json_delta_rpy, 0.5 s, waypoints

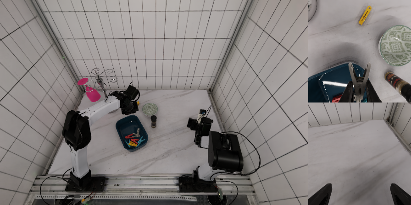R 376 -357 83, 89 -7 -44, -11 -99 -7, 93. L 409 79 136, 38 -7 -92, 19 -97 15, 18. Camera -145 -74 870, 65 1 -76, 1 -100 -1

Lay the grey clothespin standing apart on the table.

{"right": {"position": {"x": 0.0, "y": 0.0, "z": 0.1}}, "left": {"position": {"x": 114.1, "y": 10.6, "z": -73.0}, "rotation": {"roll": 9.4, "pitch": -2.7, "yaw": -32.4}, "grip": 0.00}}
